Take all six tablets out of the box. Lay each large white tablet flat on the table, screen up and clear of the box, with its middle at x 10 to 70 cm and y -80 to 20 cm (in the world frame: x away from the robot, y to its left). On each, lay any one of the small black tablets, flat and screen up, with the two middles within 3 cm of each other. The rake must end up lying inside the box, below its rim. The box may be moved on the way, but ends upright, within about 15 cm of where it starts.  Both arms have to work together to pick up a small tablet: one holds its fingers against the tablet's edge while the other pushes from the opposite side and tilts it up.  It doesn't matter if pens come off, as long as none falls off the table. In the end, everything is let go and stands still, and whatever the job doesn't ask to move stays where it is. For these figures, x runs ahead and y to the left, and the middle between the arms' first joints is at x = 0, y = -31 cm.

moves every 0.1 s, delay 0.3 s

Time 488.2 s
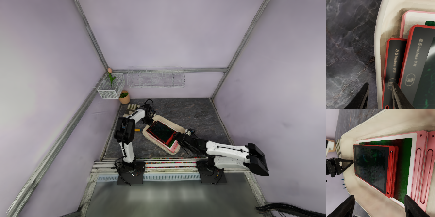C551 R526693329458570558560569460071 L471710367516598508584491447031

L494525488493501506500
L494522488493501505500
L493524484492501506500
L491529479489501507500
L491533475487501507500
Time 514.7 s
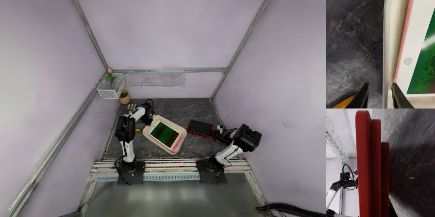C551 R601707352431526567523596486015 L467707363508600496584491447030

R502499501
R502499501
R502499501
R502499501
R502499501
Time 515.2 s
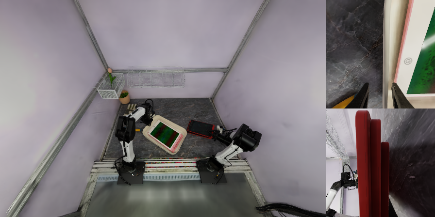C551 R601707352430526567522596486015 L467707363508600496584491447030

R499491503498501495540 L500500500500500500470
R496483505495501490540 L500500500500500500470
R496488505493501483534 L500500500500500500488
R500496505492501480507
R503511502489502479500
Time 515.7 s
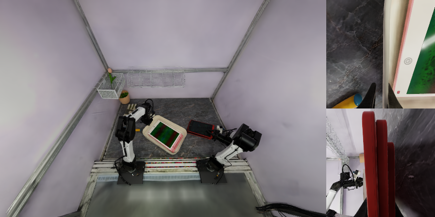C551 R600707352431531565526595482053 L467707362508600496584491447003

R504519500487503478500
R507519499489503477500
R511517500491503477500
R517514499493503479500 L500502499
R520511498494503480500 L500502499
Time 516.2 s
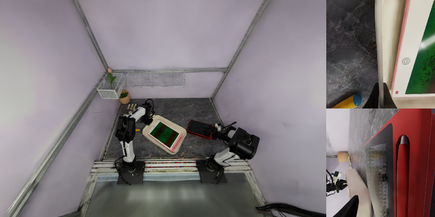C551 R598712351442560555552579468060 L467707362508600496584491447003

R521506497496503483500 L499503498499500501498
R521501497498501485500 L499504497
R522501497499501486500 L499505496498500501498
R522501497499501487500 L499506495
R521500497499501489500 L499507495497500501498
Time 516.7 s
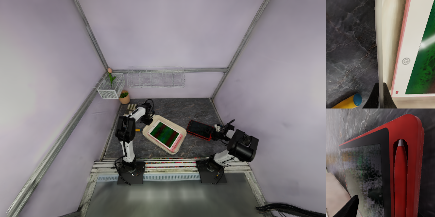C551 R602717349453573549564567462060 L467707362508600496584491447003

R522499496499502489500 L499508494497500501498
R525499495499502490500 L499509493496500501498
R527498493500502491500 L499510492496500501498
R527488493499502489500 L499511492495500501498
R523477494499501488500 L498512491495501502498
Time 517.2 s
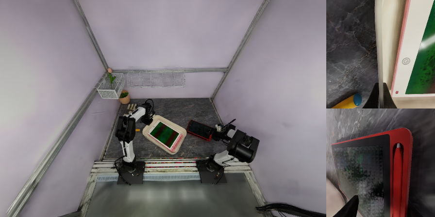C551 R607717347458578546569560460060 L467707362508600496584491447003

R518463497499500489500 L498512490495500502498
R516453499500500489500 L498513490494500502498
R512463498500501493500 L497513490494500502498
R498468495499501495500 L497514489494500502498
R485470493497501497500 L497515489494500502498
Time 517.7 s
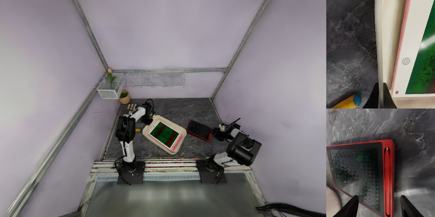C551 R613709345467584544575551458060 L467707362508600496584491447003

R479463495497502496500 L497515488493500502498
R473464498498502495500 L497516488493500502498
R468472497497503495500 L497516487493501502498
R464481495495504496500 L497517487493501502498
R477487497496506497500 L497517487493500502498
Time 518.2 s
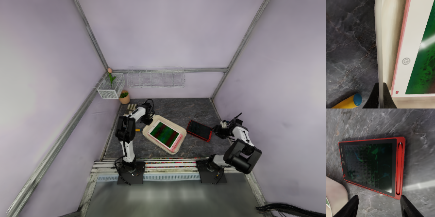C551 R606696343471587539579545459060 L467707362508600496584491447003

R479489498497508497500 L497518486492500502498
R476489500498508496500 L497518486492500503498
R467487501498506495500 L497519485492501503498
R477488503500506496500 L496519485492501503498
R480489504500509496500 L496519485492501503498
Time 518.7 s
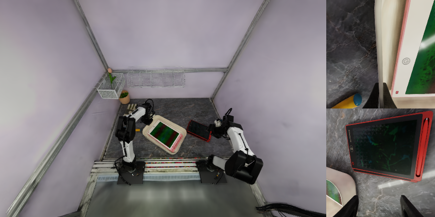C551 R590694339473592528582538457060 L467707362508600496584491447003

R476490505500509495500 L496520484491500503498
R465489505500507495500 L496521484491500503498
R476489507502508496500 L496521484491500503498
R478491508502510497500 L496521483491501503498
R475494507500510496500 L496522483490501503498
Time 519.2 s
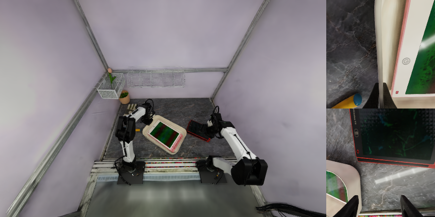C551 R576692335477595520585530457060 L467707362508600496584491447003

R464494506499507496500 L496522482490501503498
R474493508501508498500 L496522482490500503498
R475494508501509498500 L496522482490500503498
R471494507501509498500 L496523481490501503498
R460494506500507497500 L496524481489501503498
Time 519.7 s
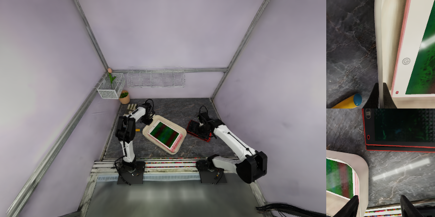C551 R564692334483598514587522455060 L467707362508600496584491446003

R470494508501507499500 L496524481489501503498
R472495508501508499500 L496524480489501503498
R469496506501508498500 L496525480489501503498
R460497504500506498500 L495525479489501503498
R469497505501506499500 L496525479488501503498
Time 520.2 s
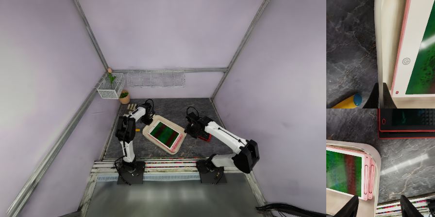C551 R552692333487599510587516453060 L467707362508600496584491446003

R471498505500507499500 L496526479488501504498
R468499504499507498500 L495526478488501504498
R458500503498505498500 L495527478488501504498
R469501503499505499500 L495527478488501504498
R476511502500505499500 L495528477487501504498
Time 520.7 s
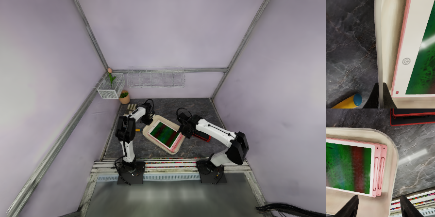C551 R538693331492600505587509451060 L467707362508600496584492446003

R480519501500505499500 L495529477487501504498
R477523501500504499500 L495529476487501504498
R482525503501504501500 L495529476487501504498
R489521506503504503500 L495529476487501504498
R495519507504504505500 L495529476487501504498
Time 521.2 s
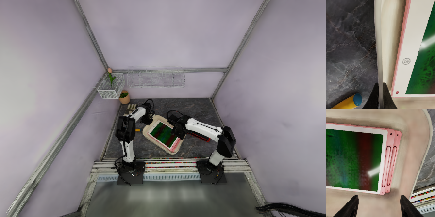C551 R528700328499600498587501451060 L467707362508600496584492446003

R498519505504504504500 L495529476487501504498
R497515506504503504500 L495529476487501504498
R495511507504503504500 L495529476487501504498
R495508508504503504500 L495529476487501504498
R497509506503503504500 L495529476487501504498
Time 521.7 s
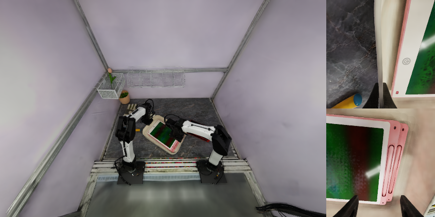C551 R528708327499600498587500450060 L467707362507600496584492446003

R498511505503503503500 L495529476487501504498
R499511505503503503500 L495529476487501504498
R497507506503503503500 L495529476487501504498
R497504506503503503500 L495529476487501504498
R497502507503503503500 L495529476487501504498
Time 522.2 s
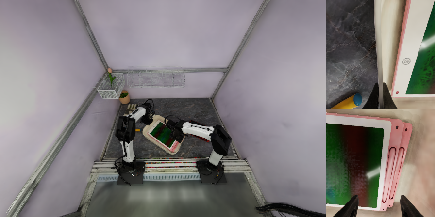C551 R528711327498600499587501450060 L467707362507600496584492446003

R497502506502503502500 L495529476487501504498
R498502505502503502500 L495529476487501504498
R498502505502503502500 L495529476487501504498
R499502505502502502500 L495529476487501504498
R500502503 L495529476487501504498
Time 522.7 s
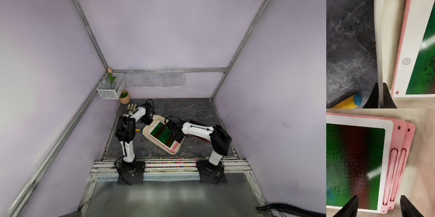C551 R527712328497600500586503449060 L467707362507600496584492446003

R500500502 L495529476487501504498
R500499502 L495529476487501504498
R500498502 L495529476487501504498
R500498501 L495529476487501503498
R501498501 L495529476487501503498
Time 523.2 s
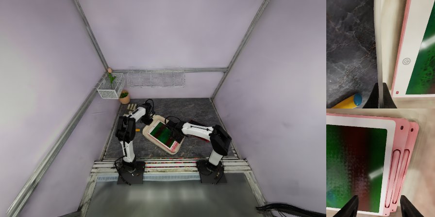C551 R527713328496600501586504449060 L467707362507600496584492446003

R501498501 L495529476487501504498
R501498501 L495529476487501504498
R501498501 L495529476487501504498
L495529476487501503498
L495529476487501503498
L495529476487501503498
L495529476487501503498
R504506498501500500485 L495529476487501503498
R507515495501501501485 L495529476487501503498
R506519495500501501492 L495529476487501503498
R501517499 L495529476487501503498
R497513502501500501500 L495529476487501503498
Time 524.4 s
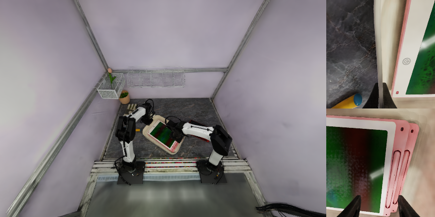C551 R529715327496600501586504448046 L467707362507600496584492446003

R499513500500500500500 L495529476487501503498
R490510506501500502500 L495529476487501503498
R478505514503500506500 L495529476487501503498
R475504515503497505500 L495529476487501503498
R475503514502493504500 L495529476487501503498
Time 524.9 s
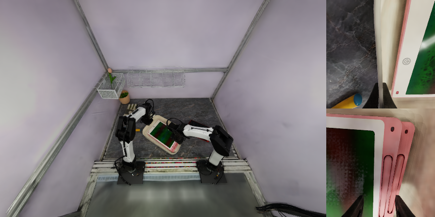C551 R529718327495600502585506448046 L467707362507600496584492446003

R477504510501487502500 L495529476487501503498
R479505506501481501500 L495529476487501503498
R493510496500482503500 L495529476487501503498
R506514488499485506500 L495529476487501503498
R510517485497490504500 L495529476487501503498
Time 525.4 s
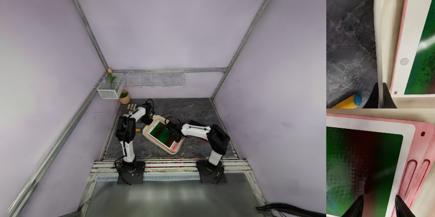C551 R523718332491599506589511455046 L467707362507600496584492446003

R511521484495493499500 L495529476487501503498
R497515494497495500500 L495529476487501503498
R486508502500496504500 L495529476487501503498
R486508502500497504500 L495529476487501503498
R477503509503497507500 L495529476487501503498
